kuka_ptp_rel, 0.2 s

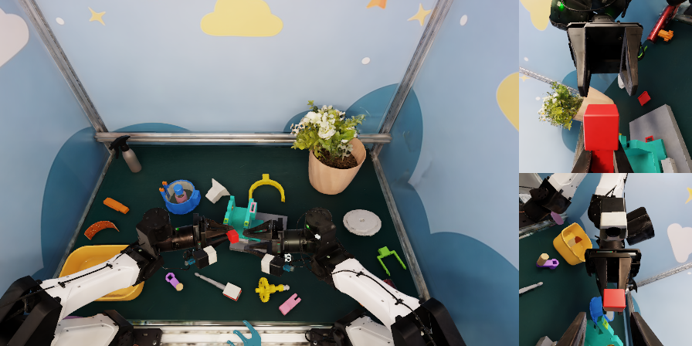R joints 28 65 27 30 -60 -67, 198 -39 235, 5 100 -8, 51 4 86, 43. L joints -32 73 29 38 47 64, 230 18 222, 18 -98 -9, -51 -2 -86, 18. Camera -117 -63 898, 63 0 -77, 0 -100 0

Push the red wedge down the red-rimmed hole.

R: PTP_REL {A1 1.96, A2 1.72, A3 0.73, A4 1.41, A5 1.96, A6 0.13}
R: GRIP(43.7)
L: GRIP(0.0)
